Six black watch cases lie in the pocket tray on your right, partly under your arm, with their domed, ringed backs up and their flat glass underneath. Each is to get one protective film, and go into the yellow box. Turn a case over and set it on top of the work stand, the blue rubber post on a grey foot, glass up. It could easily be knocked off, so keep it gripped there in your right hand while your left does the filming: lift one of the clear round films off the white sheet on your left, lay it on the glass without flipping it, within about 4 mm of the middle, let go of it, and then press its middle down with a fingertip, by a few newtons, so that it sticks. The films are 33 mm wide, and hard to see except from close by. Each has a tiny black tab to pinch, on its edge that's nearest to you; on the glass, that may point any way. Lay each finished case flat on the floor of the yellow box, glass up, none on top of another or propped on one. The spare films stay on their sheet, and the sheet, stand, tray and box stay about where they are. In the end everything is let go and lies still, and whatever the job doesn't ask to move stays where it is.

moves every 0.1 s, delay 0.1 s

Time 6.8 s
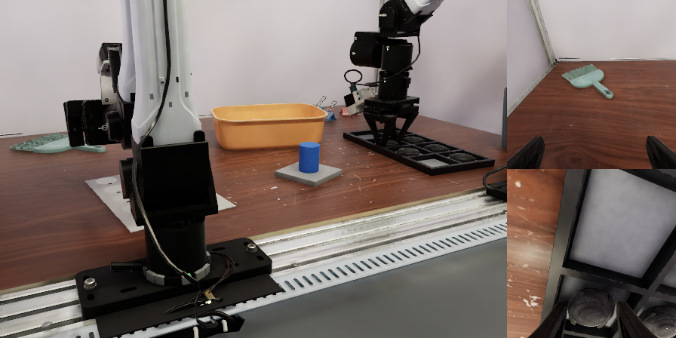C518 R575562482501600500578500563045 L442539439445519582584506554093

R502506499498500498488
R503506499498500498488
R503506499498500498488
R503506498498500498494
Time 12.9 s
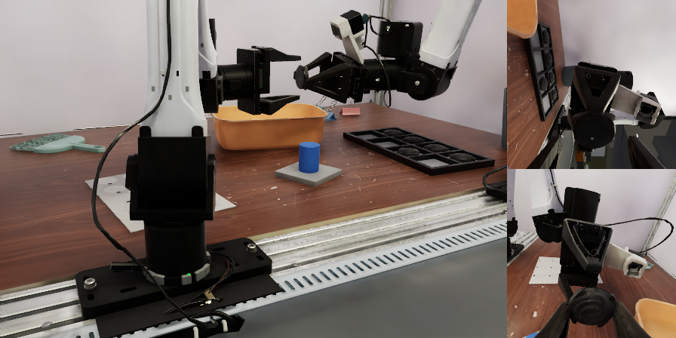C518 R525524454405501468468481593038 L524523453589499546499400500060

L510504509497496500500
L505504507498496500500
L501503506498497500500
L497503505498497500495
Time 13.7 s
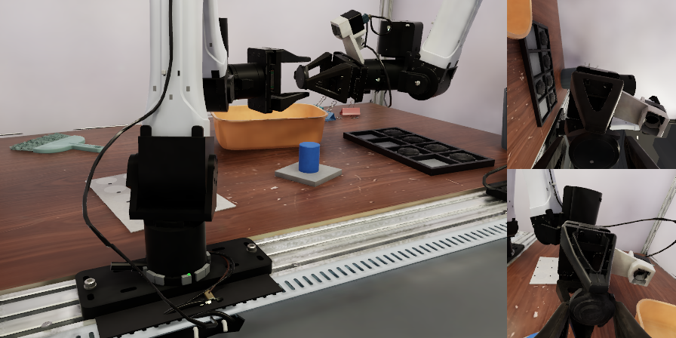C518 R525524453405501468468481593038 L528523455588500547499400501052

L498502501499499500492
L499502501499499500492
L499501500499500500492
L500501500499500500492
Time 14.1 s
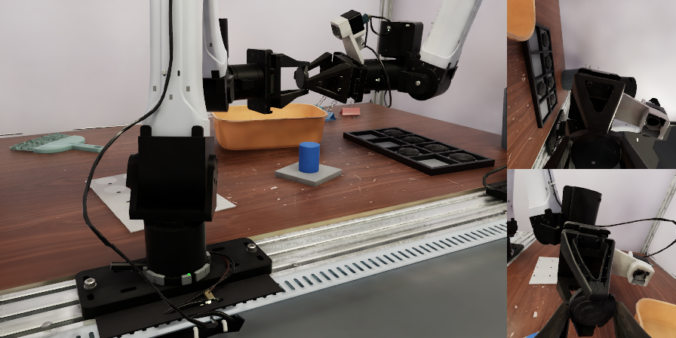C518 R525524454405501468469481593038 L528523455588500548499400501041

L500501500500500500492
L501501499500500500495
L500501499500500500495
R500500500500500500529 L500501500500500500506
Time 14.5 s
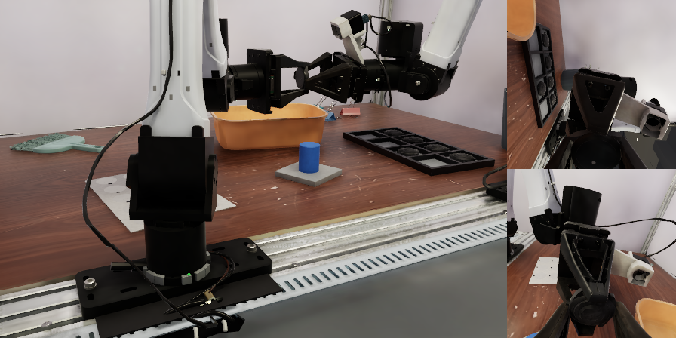C518 R525524454405501468469481593038 L528523455588500548499400502040

R500500500500500500529
R500500500500500500518
hold
hold
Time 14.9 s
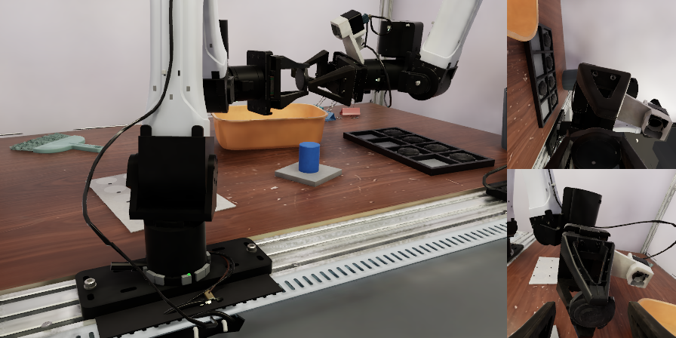C518 R525524454405501468469481593066 L528524455588501548499400502040

hold
R512500504 L500498499
R524500508
R532512504498497497500 L492499496500500501500
R533522499497493494500 L484499493500500502500
R526525491496490493500 L481500491499500503500
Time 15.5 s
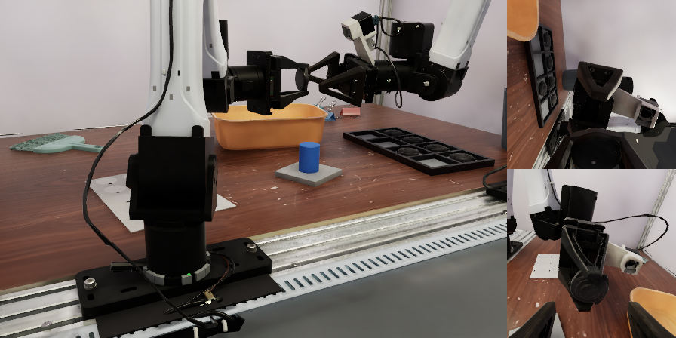C518 R531526456404502471471482594066 L527524455587501549499400503040

R520532484495488491500 L487499490499500507500
R517539482493488489500 L497499489498501511500
R517548479491488487500 L502503488496502514500
R514540485492491489500 L502505492496501511500
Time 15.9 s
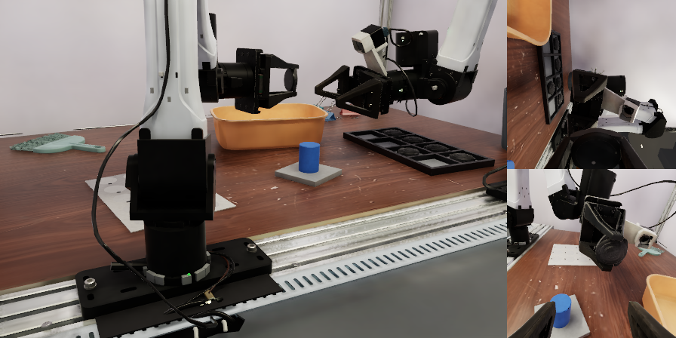C518 R537533453408508463462487592066 L523524453586507550505400506040

R514540485491491489500 L502509494494500515500
R515540484492490489500 L504512493492499520500
R513533487492491491500 L506510491491499524500
R510523490493493494500 L505509489491498526500
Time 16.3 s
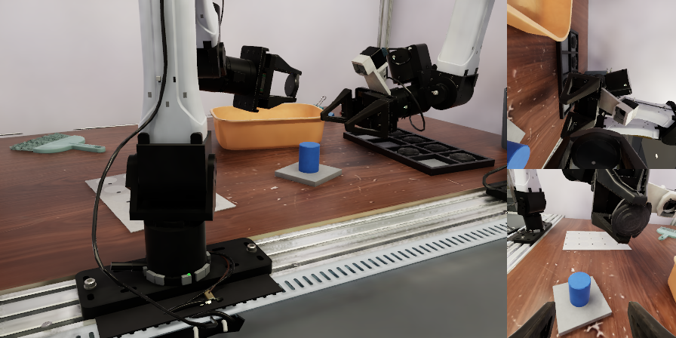C518 R540543449411515456455496589066 L523526452584523550519403512040

R506511495495495497500 L503515488488497528500
R504506497496496499500 L501520486486497529500
R503504498496497499500 L499519486486497529500
R502502499496497500500 L497517485487497529500
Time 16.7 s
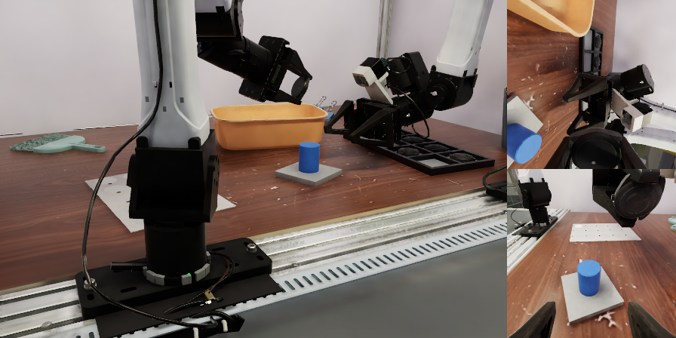C518 R542547447413518454453499588066 L526529450574547548542412522040

R502502499497498500500 L497515485488497529500
R501501499 L496513485488497529500
L496512486488496528500
L494514486488496529500
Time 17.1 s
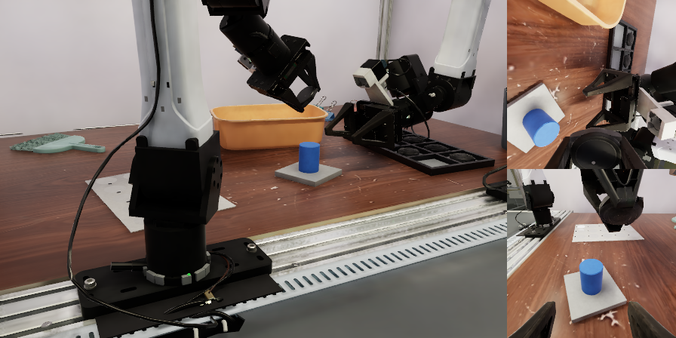C518 R542547447414516451451502587066 L528532447558570543563429532040

L493518485487495529500
L492518485486495529500
L491516485486494529500
L491514486486494529500
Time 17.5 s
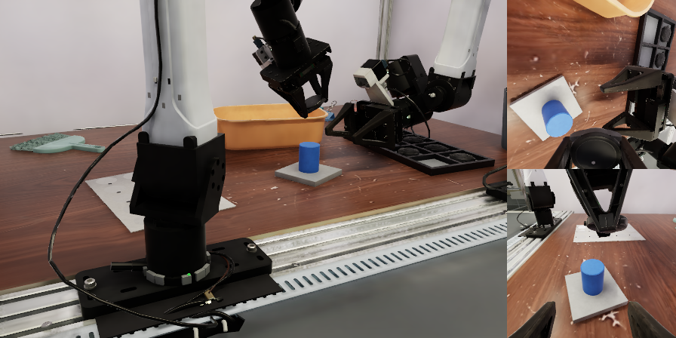C518 R542547447414516451451502587066 L531535445537586536578450538040

L490515485486494529500
L488515484487494528500
L486512485489494523500
L484510487492495518500
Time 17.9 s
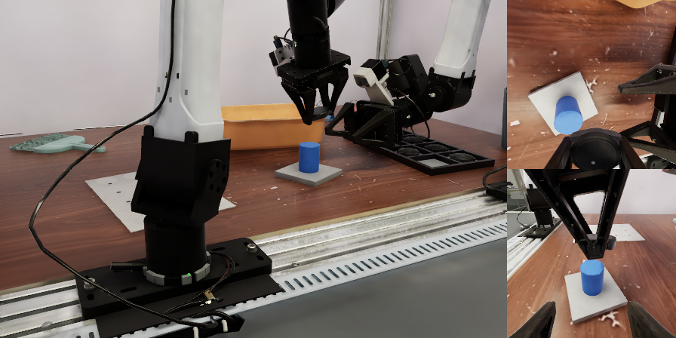C518 R542547447414516451451502587066 L532539443514595527586475544040

L485508490494495513500
L487508493495496511500
L491508494495497510500
L493508495495498510500
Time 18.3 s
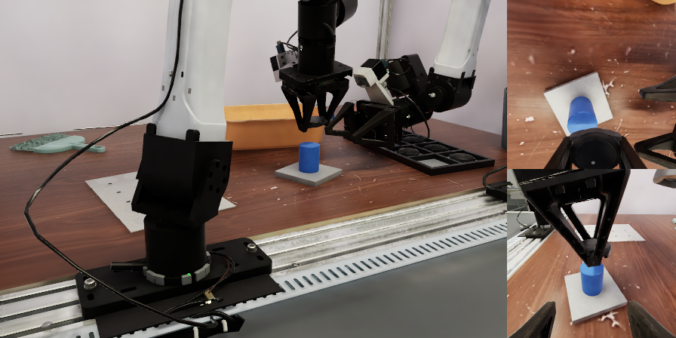C518 R542547447414516451451502587066 L530542442503597523587486548040

L494505494496498508500
L493502494497499507500
L493500494497499505500
L493499495498499505500
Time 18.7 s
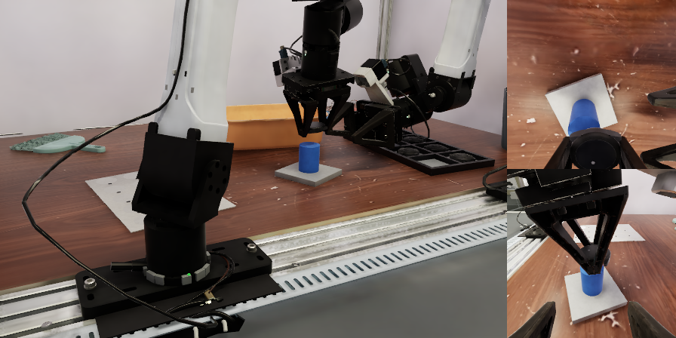C518 R542547447414516451451502587066 L530544442499598521587491549040

L494499495498499504500
L494499495498499504500
L495499495498499503500
L496500496498499502500
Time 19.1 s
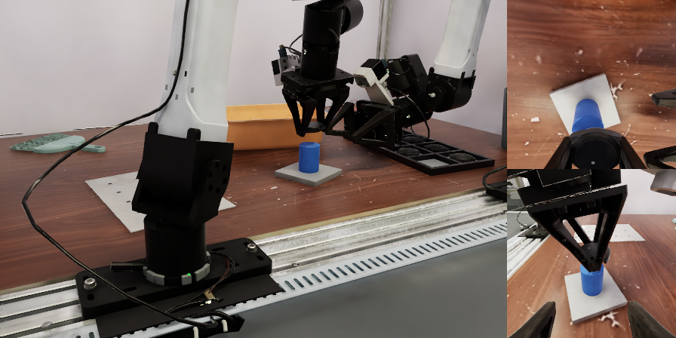C518 R542547447414516451451502587066 L529544441496598520587493549040

L498500498
hold
hold
hold
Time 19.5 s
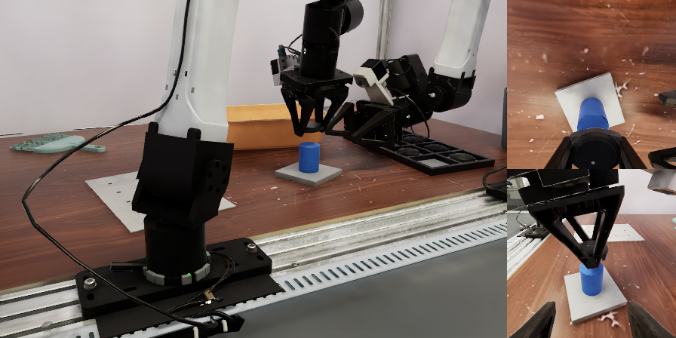C518 R542547447414516451451501587066 L528544440495598519586495550040

hold
L501506500499500501504
L502511499498501501500
L503515498497501502500
L503515498497501502500
